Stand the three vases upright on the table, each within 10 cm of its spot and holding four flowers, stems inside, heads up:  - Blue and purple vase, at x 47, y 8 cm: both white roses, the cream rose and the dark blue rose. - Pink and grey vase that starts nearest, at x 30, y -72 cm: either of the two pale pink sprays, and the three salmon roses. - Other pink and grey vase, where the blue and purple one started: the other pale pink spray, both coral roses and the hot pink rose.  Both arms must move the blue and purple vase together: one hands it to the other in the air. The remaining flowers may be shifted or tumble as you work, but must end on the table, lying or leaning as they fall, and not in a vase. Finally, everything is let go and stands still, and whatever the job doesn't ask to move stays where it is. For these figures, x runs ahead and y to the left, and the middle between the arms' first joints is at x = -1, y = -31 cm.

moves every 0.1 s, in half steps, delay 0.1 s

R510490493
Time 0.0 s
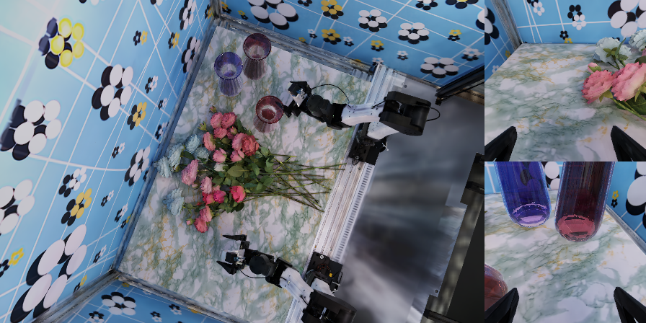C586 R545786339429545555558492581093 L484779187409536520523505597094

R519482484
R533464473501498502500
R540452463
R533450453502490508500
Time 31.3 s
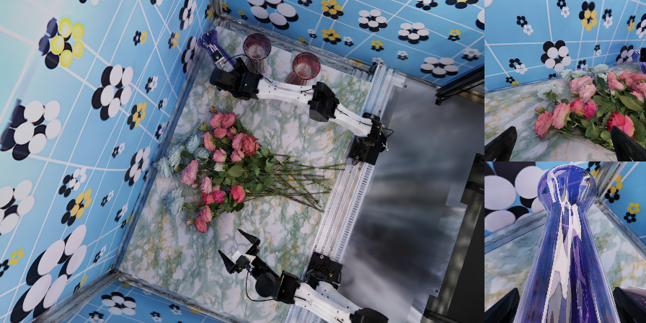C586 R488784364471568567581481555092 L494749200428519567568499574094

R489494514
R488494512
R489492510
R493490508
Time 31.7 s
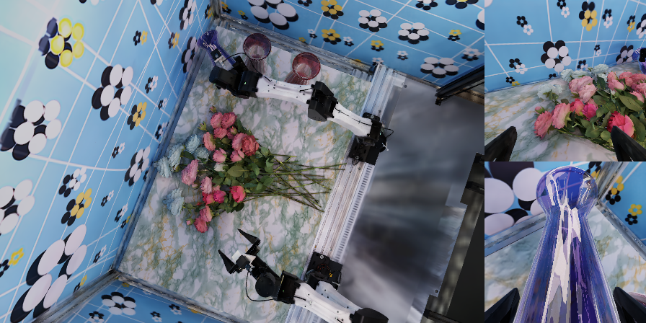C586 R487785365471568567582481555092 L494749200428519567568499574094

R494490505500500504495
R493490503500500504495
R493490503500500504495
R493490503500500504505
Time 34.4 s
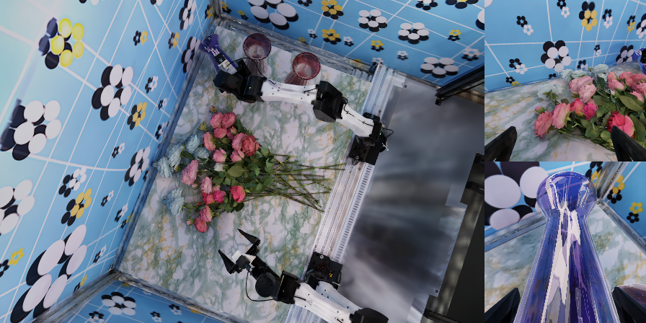C586 R490785360466566567580484558091 L494749200428519567568499574094

R545494409495462498500
R549494414494458501500
R554494414494456501500
R562494417494454501500
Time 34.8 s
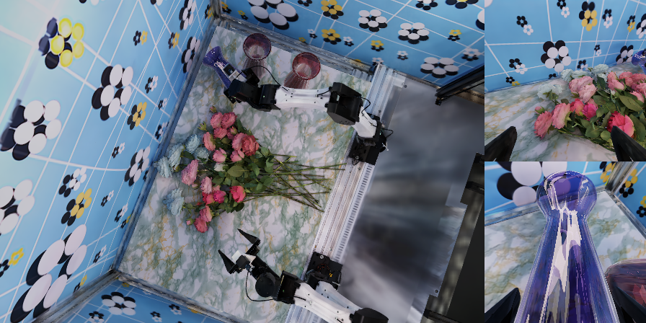C586 R497785350455567559571487570090 L494749200428519567568499574094

R567496418492454502505
R572496420492454502500
R575498421492454502500
R579500428492460502505
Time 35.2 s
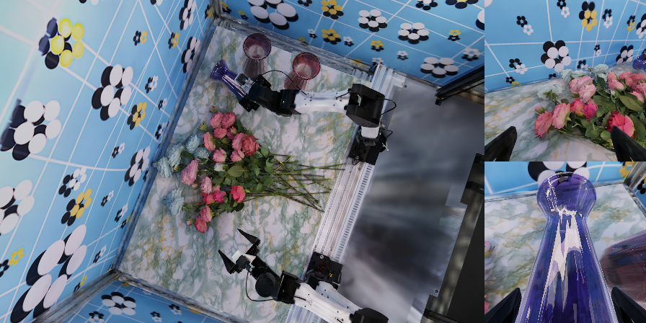C586 R508784341443568546556491582087 L494749200428519567568499574094

R582502431492464502500
R588508439493470499505
R593514444491476495500
R500500500500500500505
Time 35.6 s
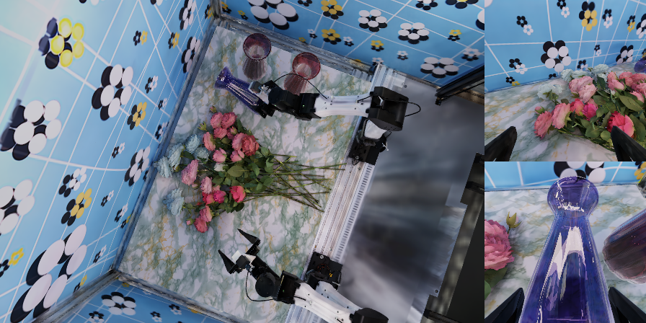C586 R518780333433565536543496590081 L494749200428519567568499574094

R500500500500500500505
R495508503
R527522491498500492505
R531526491497500490500
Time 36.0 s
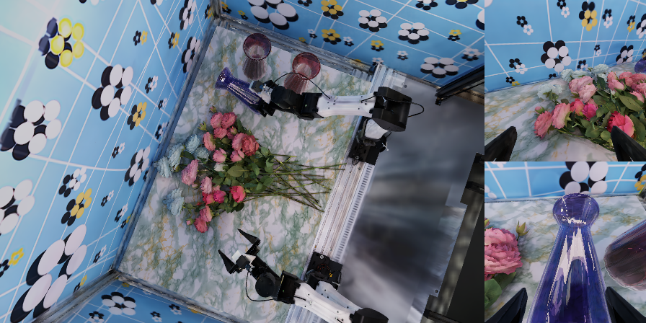C586 R515777333429561535542497591075 L494749200428519567568499574094

R529526490497500490505
R529524490497500490505
R529524490497500490500
R525520492497500490505
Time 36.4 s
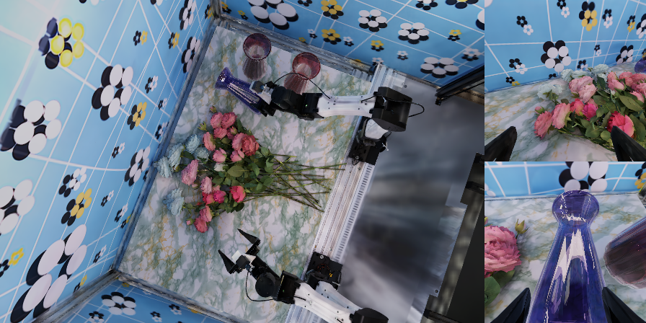C586 R516778333429562535542497591069 L494749200428519567568499574094

R517514494498500492500
R513514494499500494505
R511514495497500495505
R509514496
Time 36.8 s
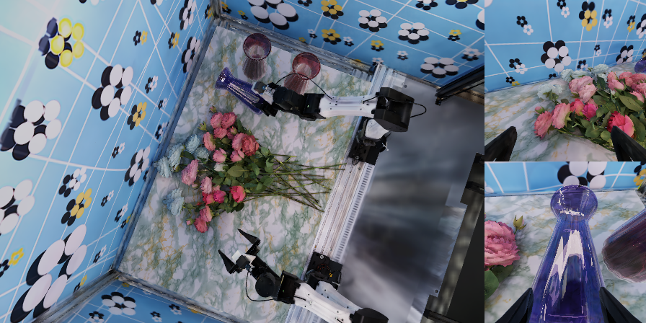C586 R518778332430562535542497590064 L494749200428519567568499574094

R507514497497498495505
R506514495497498495500
R506516495497500495505
R505516497497500495505
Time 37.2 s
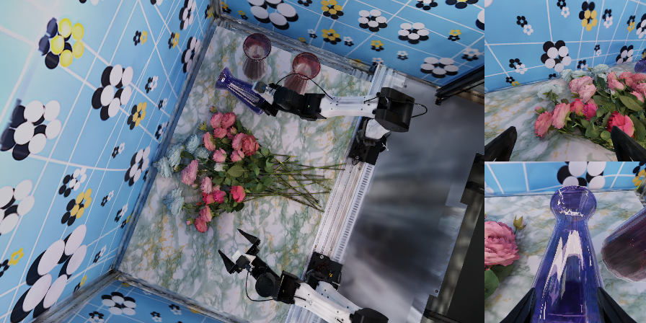C586 R518778332430562535543497590058 L494749200428519567568499574094

R505516497499500494500
R506516499499500494505
R505518497499500494500
R506518499499500494505
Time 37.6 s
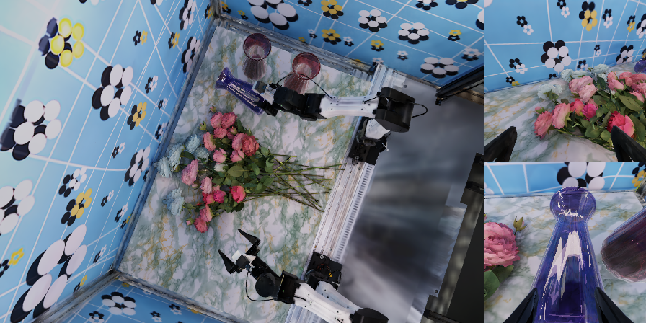C586 R518777332430562536543497590054 L494749200428519567568499574094

R508518498499500494500
R506518499499500494505
R507518497498500492500
R508520498498500492500
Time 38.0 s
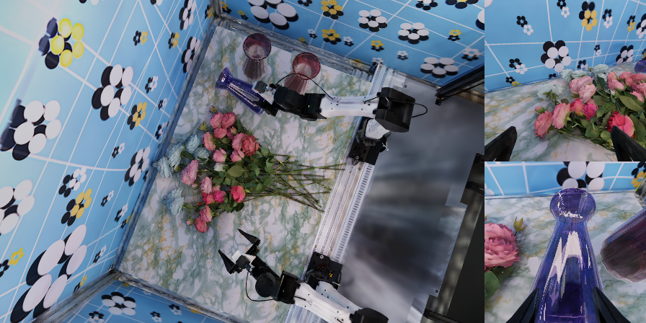C586 R518777333430561536543497590051 L494749200428519567568499574094

R506518499499500494505
R506516499497500495500
R505516497497500495500
R507518497499500494505
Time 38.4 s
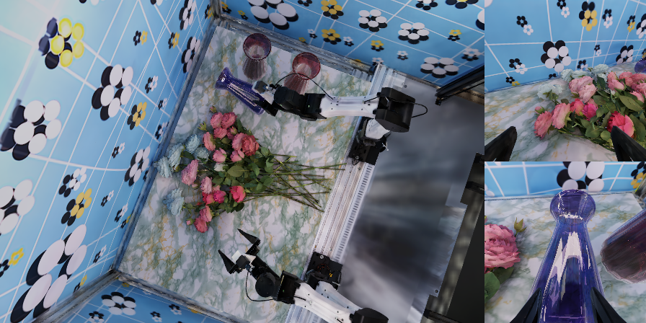C586 R518777333429561536543497590047 L494749200428519567568499574094

R507518497498498492500
R508518498498500492500
R508518498498500492500
R505508497498498492514
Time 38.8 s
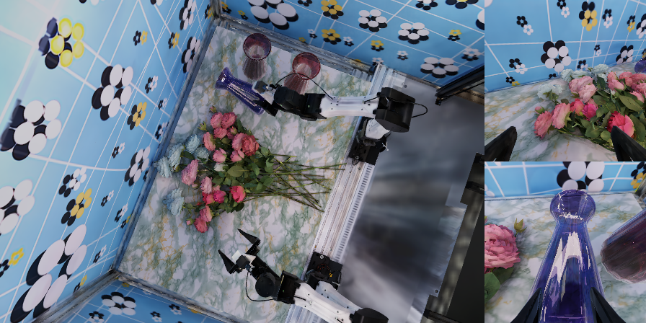C586 R518777333429561536543497590046 L494749200428519567568499574094

R504498498498500492512
R496486500497500490522
R486470503497500490514
R469472515498504481513
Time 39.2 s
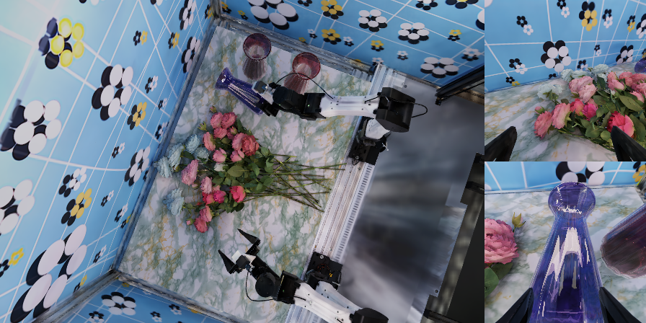C586 R519778332433566535543496590067 L494749200428519567568499574094

R450470524498506477505
R433472537497510470508
R428470544499514470505
R431470545497514470506
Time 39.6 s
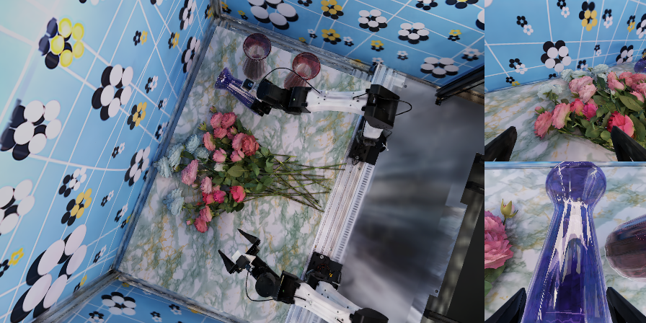C586 R514781334449580531543492590079 L494749200428519567568499574094

R439468543498514477500
R455464535500512487500
R463468534499510494500
R463466529500508500500
